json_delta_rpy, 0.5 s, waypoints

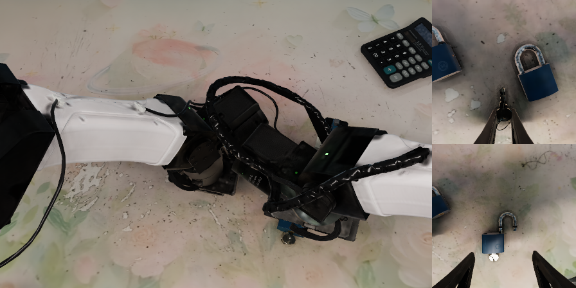R 200 -141 77, 39 -14 -91, -31 -95 1, 75. L 280 12 19, 33 -7 -94, -22 -98 0, 19. Camera -117 -12 716, 56 2 -83, 2 -100 -1

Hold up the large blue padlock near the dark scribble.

{"right": {"position": {"x": 0.1, "y": -0.2, "z": -0.2}, "grip": 0.82}, "left": {"position": {"x": -0.3, "y": 0.2, "z": 7.6}, "rotation": {"roll": 0.1, "pitch": 0.6, "yaw": 0.0}, "grip": 0.33}}
